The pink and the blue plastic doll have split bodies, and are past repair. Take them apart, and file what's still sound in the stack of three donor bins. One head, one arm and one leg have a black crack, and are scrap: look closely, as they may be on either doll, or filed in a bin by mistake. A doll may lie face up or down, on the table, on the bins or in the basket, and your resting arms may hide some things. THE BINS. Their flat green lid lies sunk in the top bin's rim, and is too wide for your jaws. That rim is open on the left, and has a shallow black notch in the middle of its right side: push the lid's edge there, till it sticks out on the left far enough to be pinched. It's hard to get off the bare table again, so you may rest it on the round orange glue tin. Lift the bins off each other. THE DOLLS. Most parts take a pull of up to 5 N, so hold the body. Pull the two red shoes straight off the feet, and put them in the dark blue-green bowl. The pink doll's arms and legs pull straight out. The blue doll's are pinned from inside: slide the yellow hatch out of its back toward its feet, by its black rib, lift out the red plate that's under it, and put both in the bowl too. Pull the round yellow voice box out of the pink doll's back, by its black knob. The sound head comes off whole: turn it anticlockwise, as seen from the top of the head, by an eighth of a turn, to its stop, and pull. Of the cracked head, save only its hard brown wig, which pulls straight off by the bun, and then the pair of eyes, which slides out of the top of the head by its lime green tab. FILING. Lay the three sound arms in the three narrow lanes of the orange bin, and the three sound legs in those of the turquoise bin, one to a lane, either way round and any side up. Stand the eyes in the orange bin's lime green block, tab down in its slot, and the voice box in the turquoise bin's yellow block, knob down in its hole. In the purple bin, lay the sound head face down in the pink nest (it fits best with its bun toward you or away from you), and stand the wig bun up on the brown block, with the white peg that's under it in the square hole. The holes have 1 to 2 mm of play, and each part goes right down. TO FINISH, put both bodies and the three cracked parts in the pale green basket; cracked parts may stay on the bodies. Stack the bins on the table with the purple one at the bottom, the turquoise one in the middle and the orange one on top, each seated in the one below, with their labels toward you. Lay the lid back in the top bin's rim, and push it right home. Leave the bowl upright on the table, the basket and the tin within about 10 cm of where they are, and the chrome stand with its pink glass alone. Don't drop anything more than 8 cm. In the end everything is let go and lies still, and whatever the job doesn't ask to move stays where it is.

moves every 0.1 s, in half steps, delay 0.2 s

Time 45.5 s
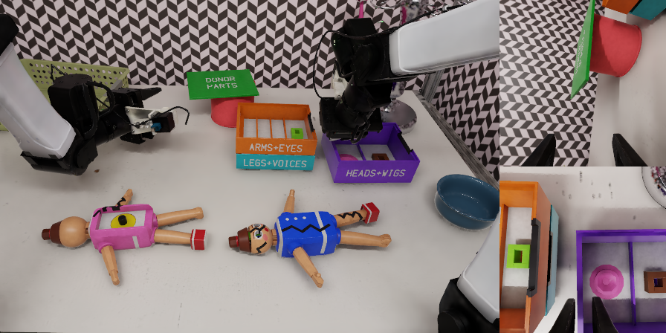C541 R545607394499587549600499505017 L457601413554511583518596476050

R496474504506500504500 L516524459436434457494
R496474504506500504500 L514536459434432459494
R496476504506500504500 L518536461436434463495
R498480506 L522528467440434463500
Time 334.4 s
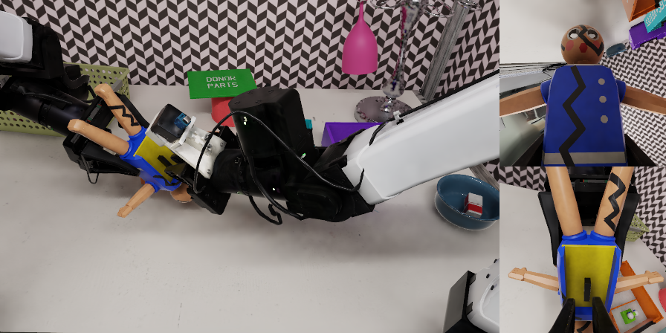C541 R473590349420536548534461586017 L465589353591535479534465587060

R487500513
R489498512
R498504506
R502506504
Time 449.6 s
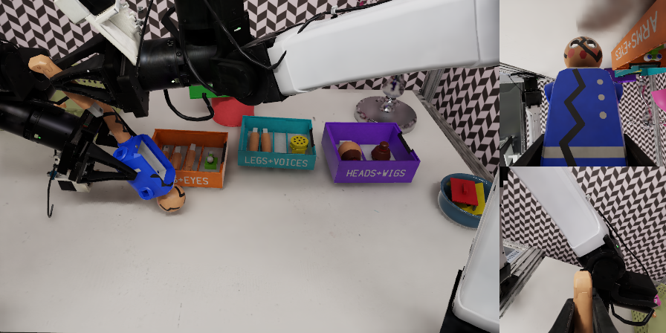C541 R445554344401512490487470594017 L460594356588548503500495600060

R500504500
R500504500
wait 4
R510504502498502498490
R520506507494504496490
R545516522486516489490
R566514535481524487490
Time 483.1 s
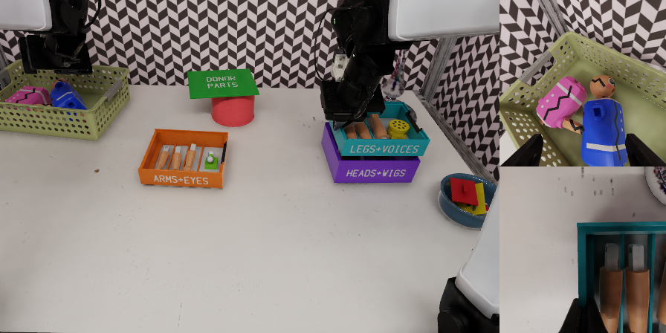C541 R545601394497592538600501505006 L394593430442561554579525556073

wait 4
R498502496
hold
hold
R498502496
R498502496
R500502496
hold
hold
R500500498
R500500500
R500504500
R500508500500500498495
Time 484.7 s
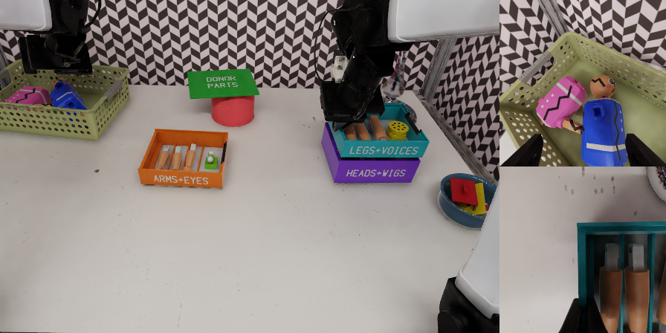C541 R545602394497593538600501505006 L394593430442561554579525556073

R500510500498500498495
R500512500
R502512502
R506512506496500498495
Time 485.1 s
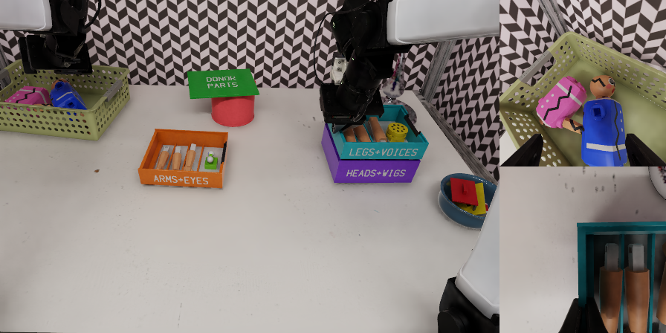C541 R545602394497593538600501505006 L394593430442561554579525556073

R500512508
R496510510
R492510506
R490508502
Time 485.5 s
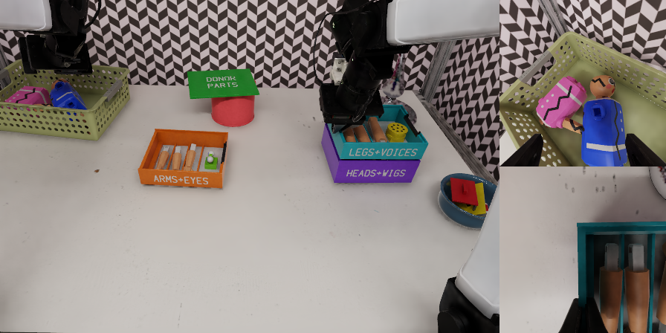C541 R545603394497593537600501505006 L394593430442561554579525556073

R494504498
R498504492
R504504492
R510504490
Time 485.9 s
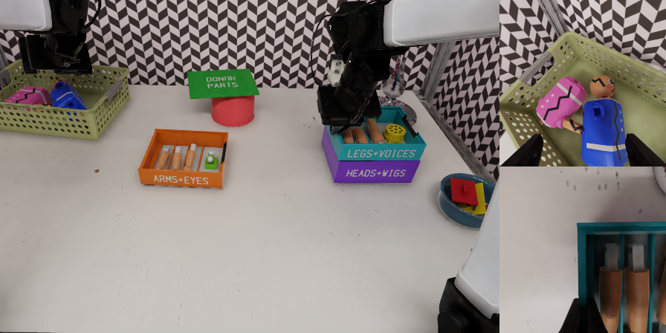C541 R544603394497593537600500506006 L394593430442561554579525556073

R514506493
R518506497
R514506503
R512506507
R506504506
R500504508
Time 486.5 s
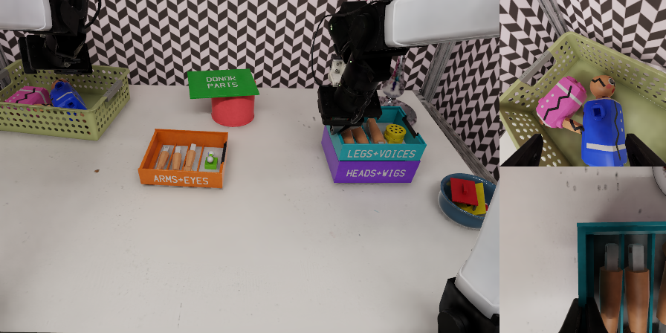C541 R544603394497593537600501505006 L394593430442561554579525556073

R500504504
R498504502
R502504502
R504504502
R504504500
R504504502
R504504502
R504504502
R504504502496500498515
R504504502498500498515
R504504502498500498512
R502512496
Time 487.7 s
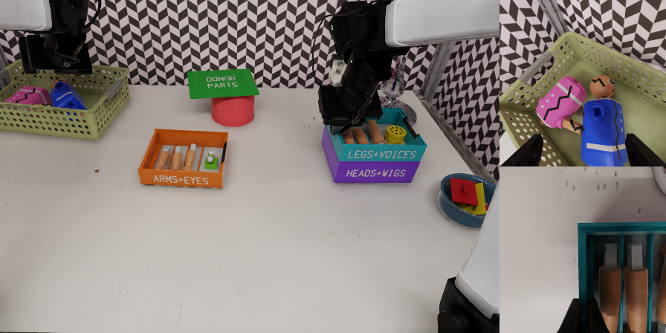C541 R544602394497592538600501505019 L394593430442561554579525556073

R502514494
R502514494
R502510494
R500506494
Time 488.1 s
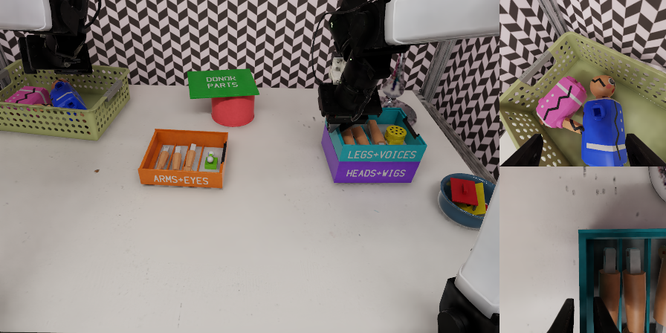C541 R544603395498593538600500505019 L394593430442561554579525556073

R500504494
R500504496
R502502496
R500502496
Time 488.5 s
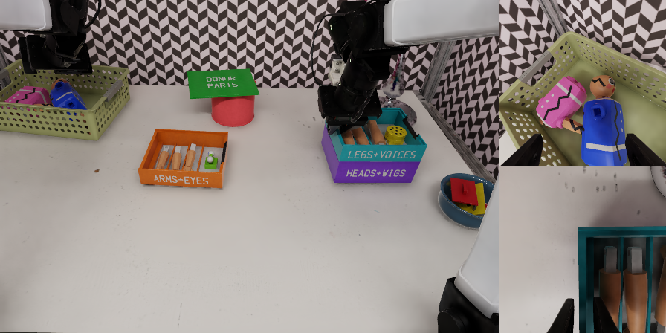C541 R545603394498593537600500506019 L394593430442561554579525556073

hold
R500498498
R502494498502500502500
R502486492500500502500
R503480486
R503464488500502500500
R500446496
R490428510508506502500
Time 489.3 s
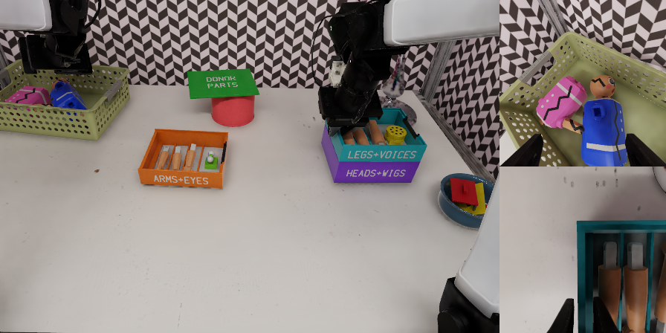C541 R545604392499594534600499506019 L394593430442561554579525556073

R479418519514510503500
R454436510520512503500
R426456499522514503500
R391478485524514503500
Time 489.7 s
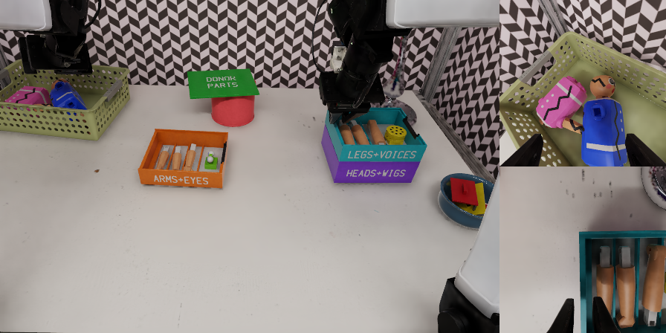C541 R542595395500592538600499504019 L394593430442561554579525556073

R371484484530514505500
R361496484534516506500
R359508484534518506500
R358520488532520505500
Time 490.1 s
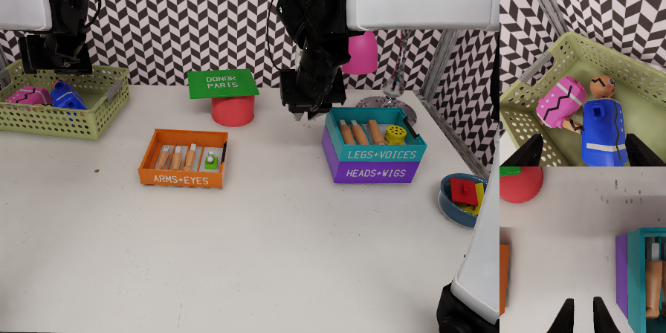C541 R521594390499588547600498506019 L394593430442561554579525556073

R358530490532520503500
R356526495534520506500
R352512499538520508500
R352506501538520510500
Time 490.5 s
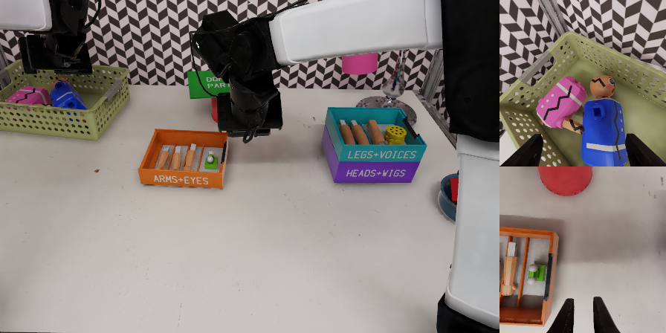C541 R499601384502584554600494506019 L394593430442561554579525556073

R354508497536518508500
R366512496534516508500
R378516492530514505500
R408512494524512503500
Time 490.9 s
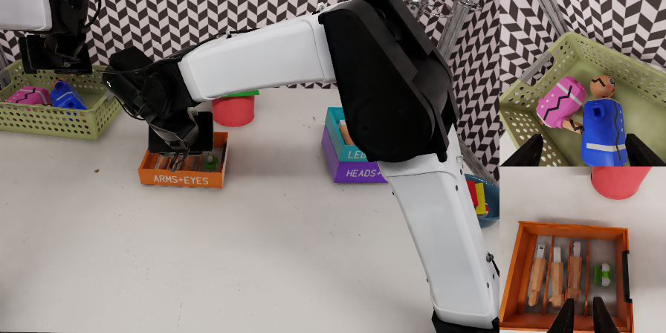C541 R469607381501574567600496503019 L394593430442561554579525556073

R426508497520512505500
R460500502516512503500
R478496505512510503500
R496494504508510500500
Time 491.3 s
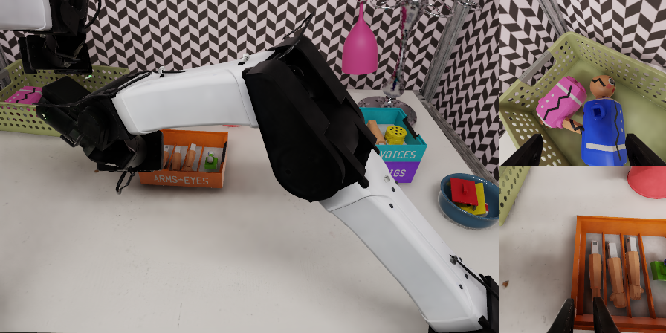C541 R452610379500568573600498502019 L394593430442561554579525556073

R502494504506508500500
R504496504506506500500
R504498502506506500500
R504500502506506500500
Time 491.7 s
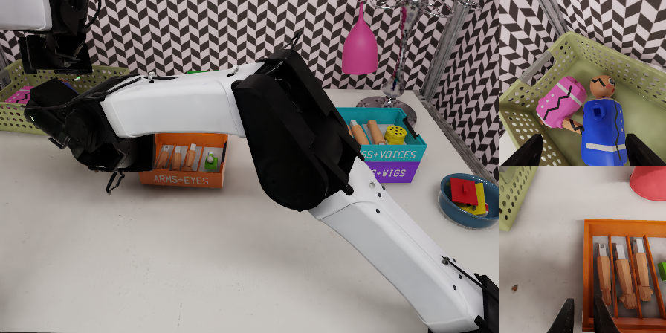C541 R452610380501567574600498500019 L394593430442561554579525556073

R504500502506506500500
hold
hold
R500504498
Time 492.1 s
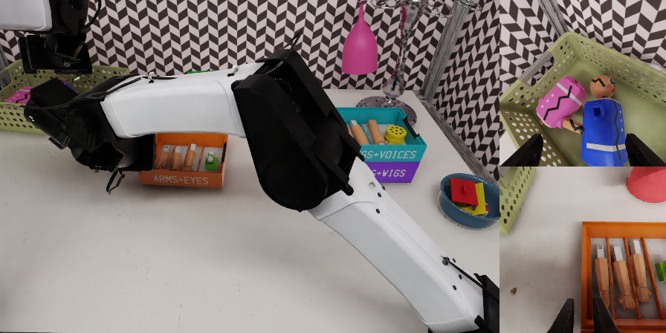C541 R452609380502565576600499498019 L394593430442561554579525556073

hold
hold
hold
hold
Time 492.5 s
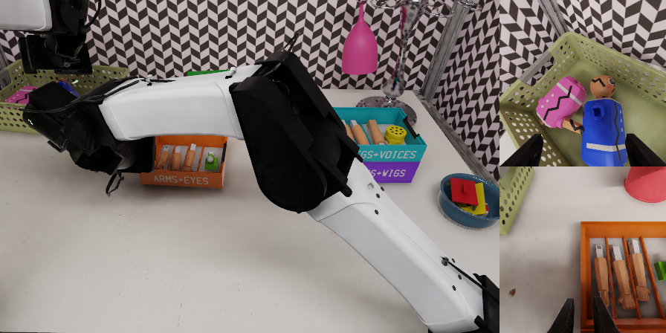C541 R452610380503565576600498497019 L394593430442561554579525556073

R498508508
R497514518498498502500
R497520524
R495518530
R497518532
R498520536
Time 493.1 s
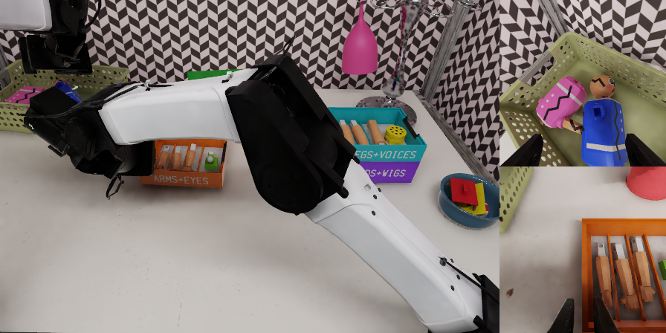C541 R451612380503564576600498498019 L394593430442561554579525556073

R498516534
R495514532
R493512530
R493516528
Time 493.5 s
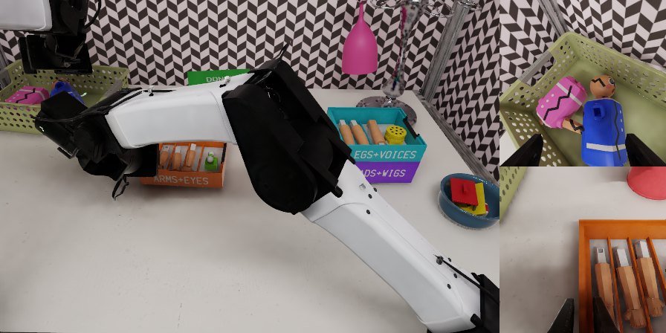C541 R453615384504564577600498497019 L394593430442561554579525556073

R493516524496496502500
R495516522
R495514516494496502500
R500514510494496500500
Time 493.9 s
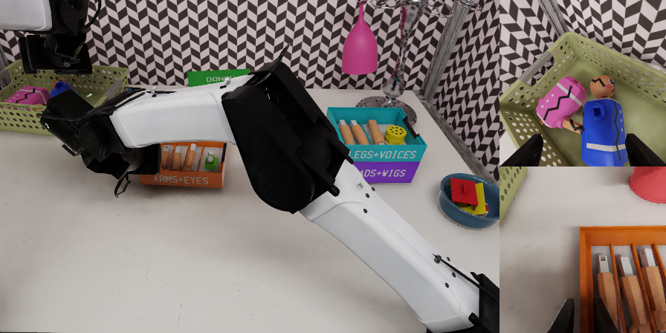C541 R452616387504563578600499496019 L394593430442561554579525556073

R500514508494496500500
R500514508494496500500
R500512508494496500500
R500514508494496500500
R500512508494496502500
R500510506
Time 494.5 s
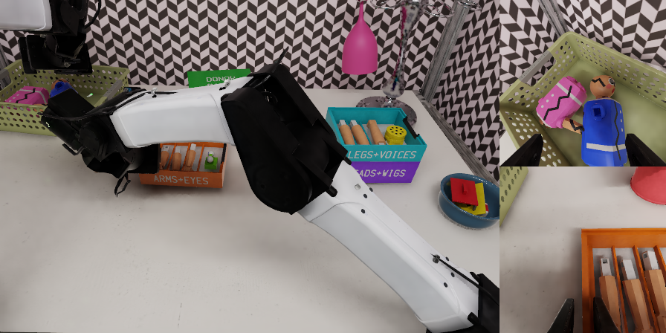C541 R452616388503563577600498497019 L394593430442561554579525556073

R498510502
R498506498
R498506496
R500504496
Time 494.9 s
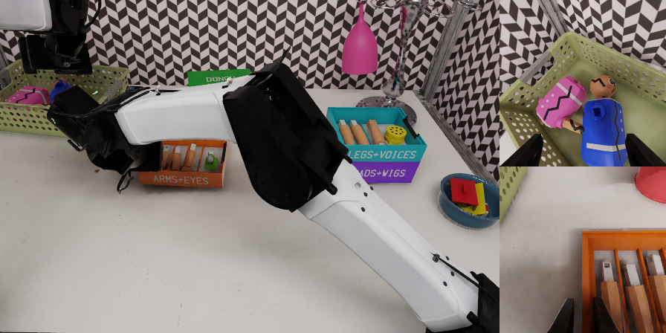C541 R452617389502565576600499498019 L394593430442561554579525556073

R500506496
R498504496
R500506496
R500504496
R500504496
R500504496
R500504498
R502504498
R502504498
R502504498
R502504498500500498481
R502504498500500498481
R500504498498500500494
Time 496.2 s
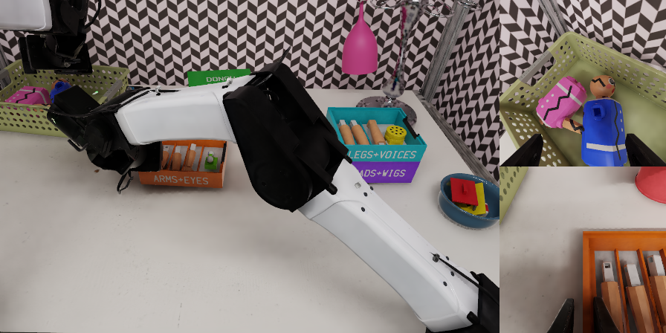C541 R452617389503564577600499498006 L394593430442561554579525556073

R500504498498500500495
R500504498498500500495
R500504498498500500495
R500504498
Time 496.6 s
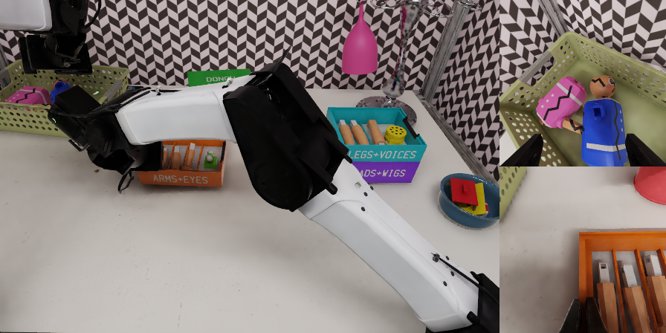C541 R452617389502564576600499498006 L394593430442561554579525556073

R500504498
R500504498
R500504498
R500504498
R500504498
R500504498
R502504498
R504500498
R504498496498500496495
R504488496
R506478496
R504464498
R502452498
R508434500502498500495
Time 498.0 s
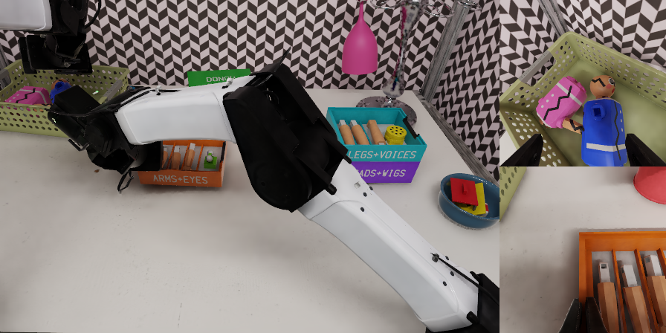C541 R452617389502565576600499498006 L394593430442561554579525556073

R514414503504498504495
R536396502508498504495
R554372498508498504495
R580354498510496504495
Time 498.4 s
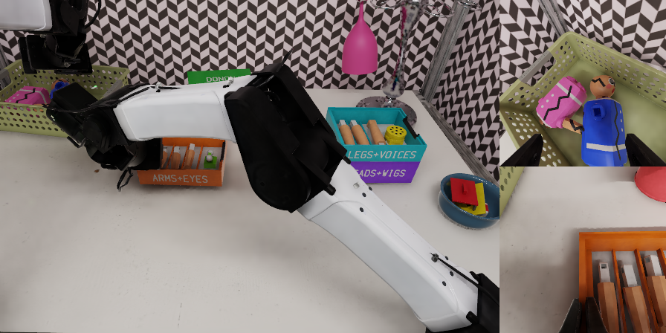C541 R453617388502567574600498499006 L394593430442561554579525556073

R592340506514498507495
R599328517520498511495
R593320522525498517495
R593328520527498517495
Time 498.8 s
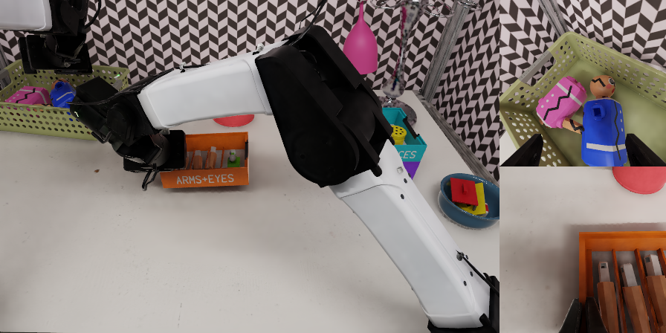C541 R469612383505573568600491502006 L394593430442561554579525556073

R595340516525498515495
R597354514525496513495
R602362513525496513495
R606368511525496513495
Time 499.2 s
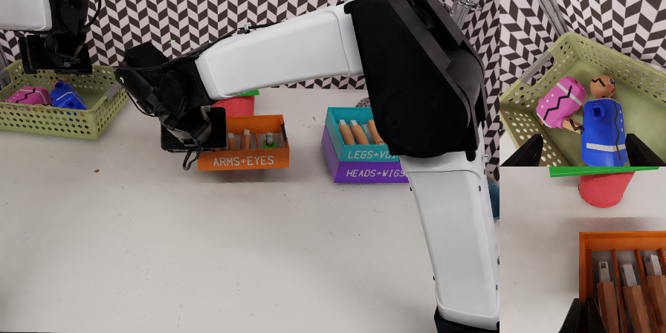C541 R485601382503573568600494503006 L394593430442561554579525556073

R606370511525496513495
R606374511525494513495
R608380511526494511495
R608390509526492509495
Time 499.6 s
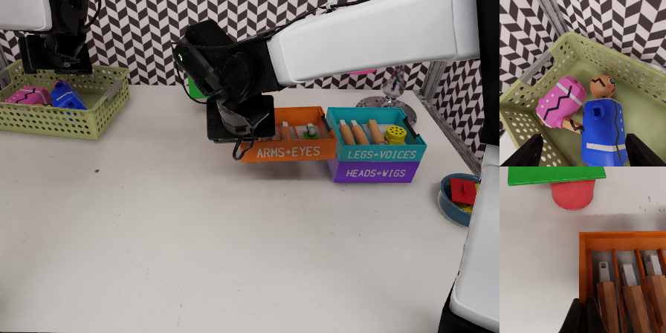C541 R504594380501574567600495504006 L394593430442561554579525556073

R606396509528492509495
R606402507528490509495
R606406507528490509495
R606410509532490509495
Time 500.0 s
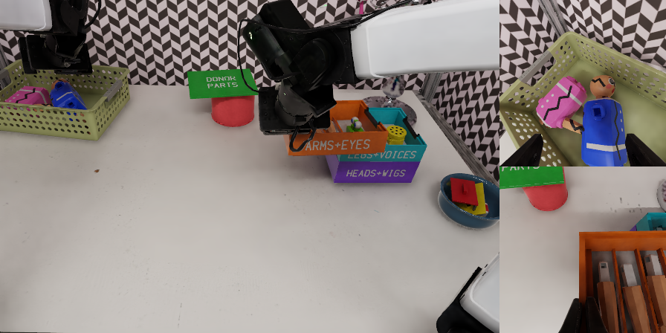C541 R523589378499575566600497506006 L394593430442561554579525556073

R604414511534490508495
R600428513534492506495
R595436516536496504495
R573452517534496504495
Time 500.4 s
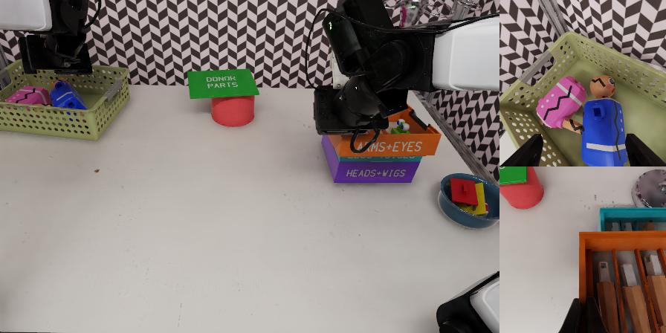C541 R542588376496575566600500506006 L394593430442561554579525556073

R555462519534496502495
R529462519532496499495
R517468515526498499495
R509464512522500499495
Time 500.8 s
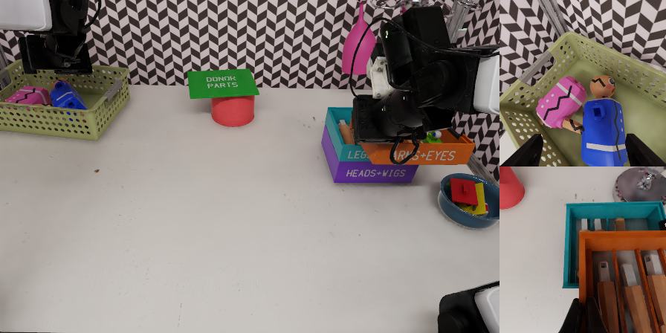C541 R553591376496572569600500506006 L394593430442561554579525556073

R508460510520500501495
R508460510520502501495
R508460508520502501495
R508458508518502503495
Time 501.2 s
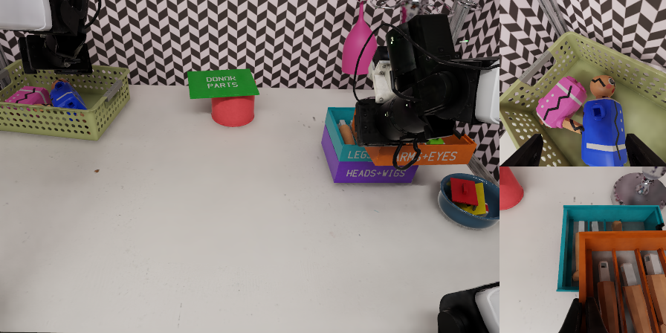C541 R553591376496571570600499507006 L394593430442561554579525556073

R508458508518502503495
R506460508516502501495
R504462510516502501495
R503466512514502499495
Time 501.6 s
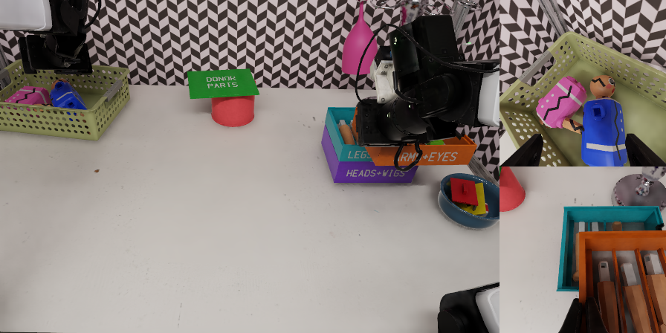C541 R553591376494570571600501507006 L394593430442561554579525556073

R503474512512502499495
R503480512510502498495
R503482512508502498495
R504486510506502498495
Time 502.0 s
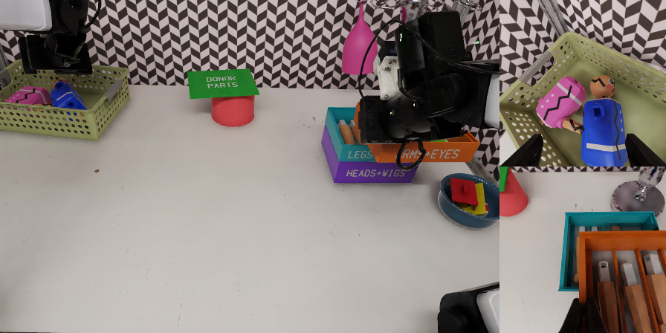C541 R553589376494568573600501507006 L394593430442561554579525556073

R502488506
R502490504
R500492504
R500492504
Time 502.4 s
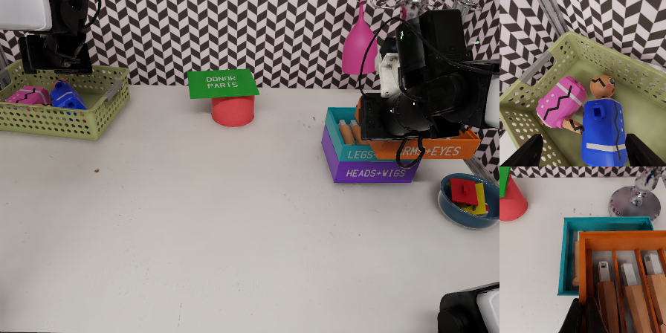C541 R554588377495566575600501506006 L394593430442561554579525556073

R498494502
R498494502
R498494502
R498494502
R498496502
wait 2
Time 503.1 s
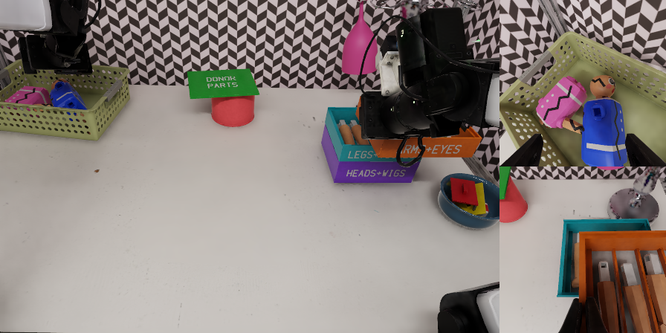C541 R554587377495566575600500506006 L394593430442561554579525556073

hold
R496500506502500500495
R493500514504502502495
R485508519
R479520525500502502495
R475524523
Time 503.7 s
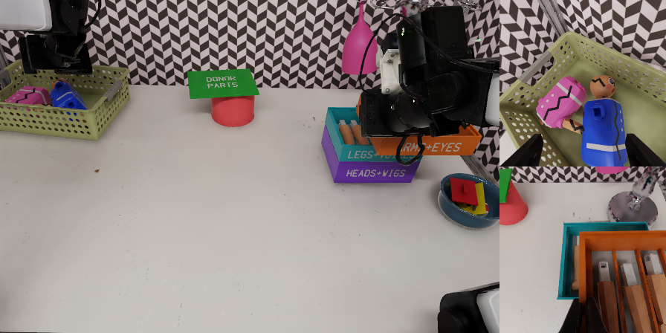C541 R554586379496564577600500505006 L394593430442561554579525556073

R477522521
R481514517
R483510517498504504495
R487510513
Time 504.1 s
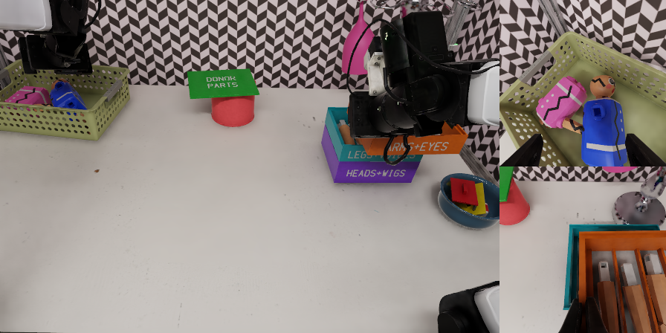C541 R550589381495565576600500507006 L394593430442561554579525556073

R490512510
R494512506
R496514502
R496514502
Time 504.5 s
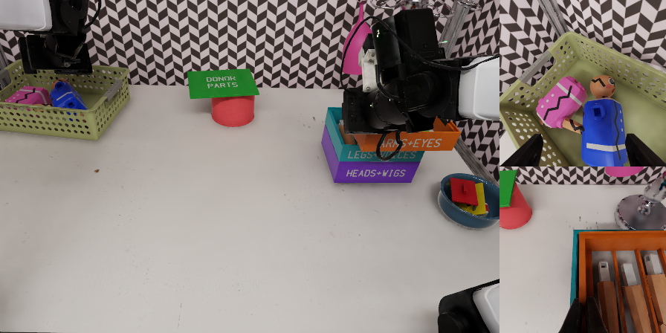C541 R548588383495564577600500506006 L394593430442561554579525556073

R496514502
R496514502
R498512500
R500506500
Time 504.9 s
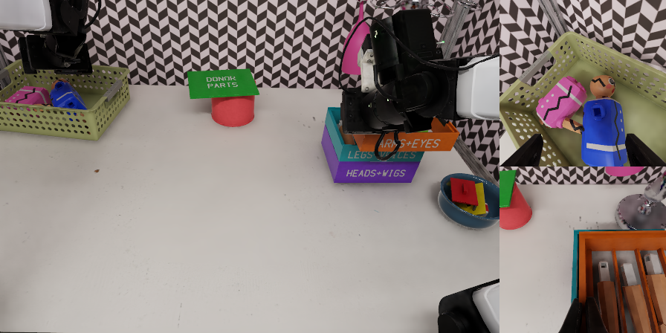C541 R548589383495565576600501506006 L394593430442561554579525556073

hold
hold
hold
R500500502
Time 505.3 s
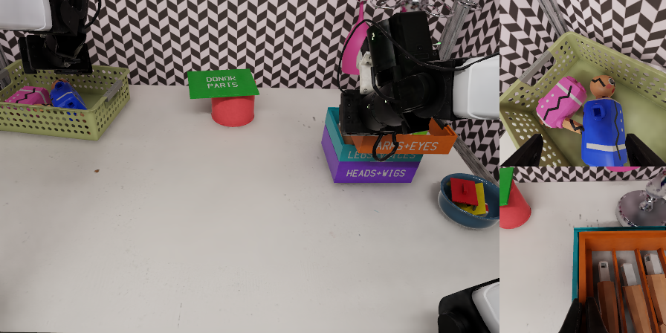C541 R548590383496565576600501505006 L394593430442561554579525556073

R498500504
R498500510
R495500512
R495500514502498500495
R495498516
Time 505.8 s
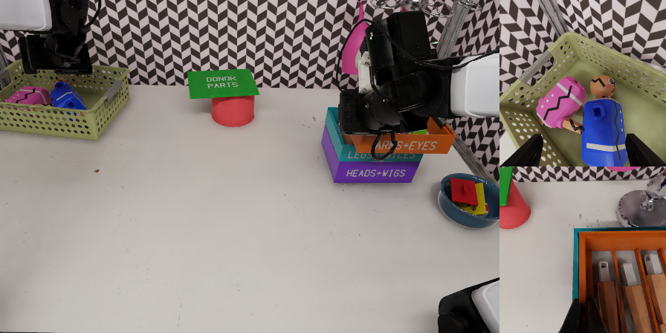C541 R548590384496566575600501505006 L394593430442561554579525556073

R495498516
R493496518
R493496516
R495496516
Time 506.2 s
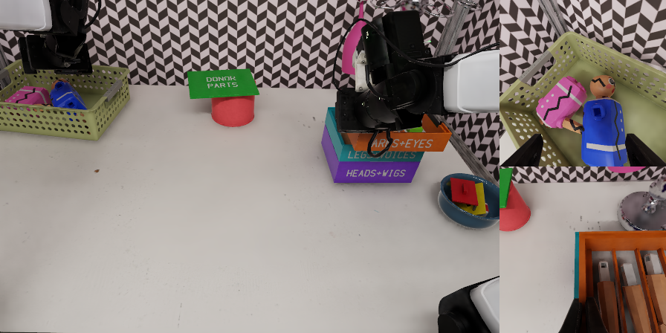C541 R547590387496565575600501505006 L394593430442561554579525556073

R495498516
R495500516502498500495
R495500516
R495500516
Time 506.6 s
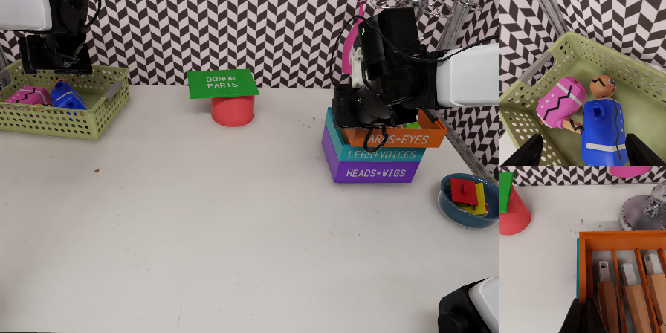C541 R546590389495565576600501505006 L394593430442561554579525556073

R493498516
R495496516
R495498516
R495500516502498500495
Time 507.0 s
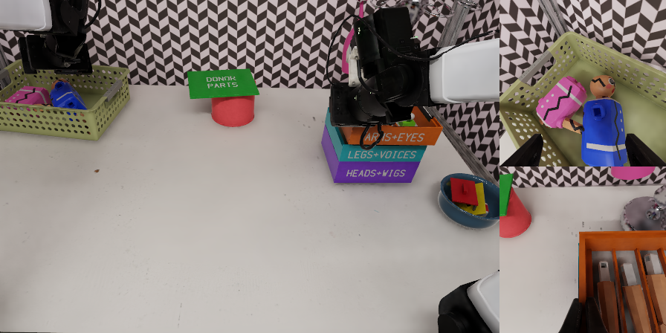C541 R545591391495565576600501505006 L394593430442561554579525556073

R495500512
R498502510
R498498506
R498498504
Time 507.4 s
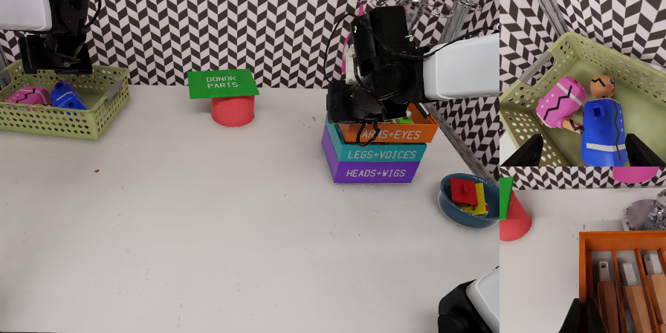C541 R545591393495565576600502505006 L394593430442561554579525556073

hold
hold
hold
R500500502
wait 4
